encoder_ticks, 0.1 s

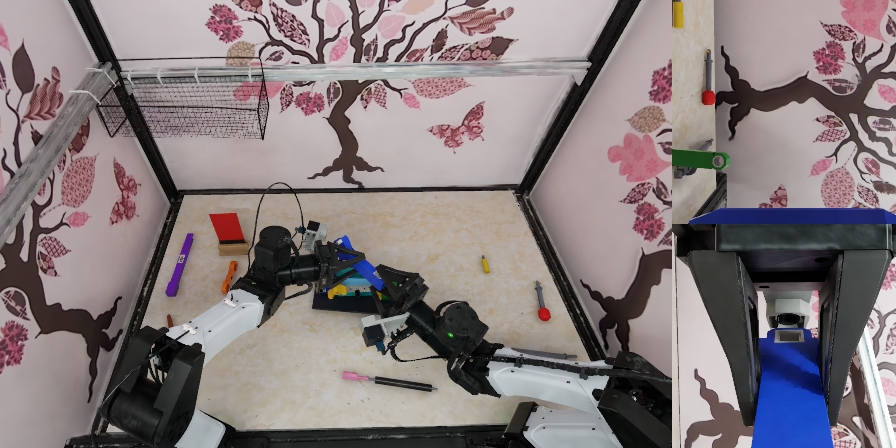R joints 48 72 23 53 7 -83, 270 -33 232, 75 66 6, 4 -13 99, 66. L joints -25 86 49 25 52 -81, 313 12 238, 21 -97 -14, 4 -13 99, 30. Camera -126 64 894, 64 -1 -77, -3 -100 0
2594,2870,2304,2648,2125,1102,66,1760,3032,2604,2333,2644,1128,30

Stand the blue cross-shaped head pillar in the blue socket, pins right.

2594,2873,2306,2658,2120,1102,67,1760,3032,2604,2333,2644,1128,0
